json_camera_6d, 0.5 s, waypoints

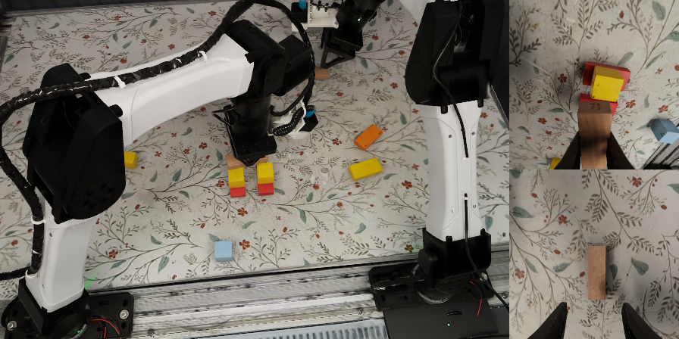R 154 -249 850, -33 43 84, 9 -87 49, 51. L -13 -26 710, -5 49 87, 27 84 -47, 24. Camera 708, 0 -47 -88
{"right": {"position": [0.154, -0.249, 0.850], "rotation": [-0.939, -0.236, -0.251, 0.089, -0.869, 0.486], "gripper": 0.051}, "left": {"position": [-0.013, -0.026, 0.710], "rotation": [0.962, -0.209, 0.176, 0.269, 0.843, -0.465], "gripper": 0.024}}

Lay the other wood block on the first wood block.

{"right": {"position": [0.154, -0.249, 0.850], "rotation": [-0.939, -0.237, -0.251, 0.089, -0.869, 0.487], "gripper": 0.050}, "left": {"position": [-0.008, -0.018, 0.708], "rotation": [0.990, -0.113, 0.080, 0.137, 0.873, -0.468], "gripper": 0.017}}
